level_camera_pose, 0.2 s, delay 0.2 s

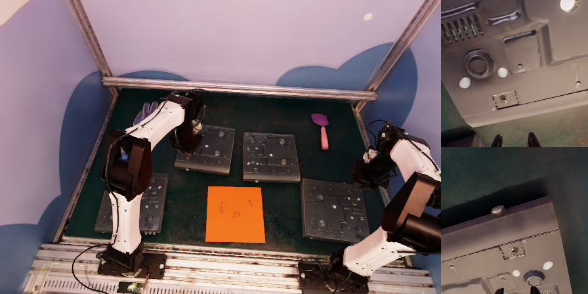R 482 755 345, 0 100 -1, 90 0 -43, 18. L -107 760 472, 0 100 -2, 93 -1 -37, 19. Camera 851, 1 84 55, 100 -2 0
R620689336500600499590500457018 L473690368500600498593499463019

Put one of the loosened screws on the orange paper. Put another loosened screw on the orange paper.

R620689336500600499590500457020 L472689369500600498593500464020
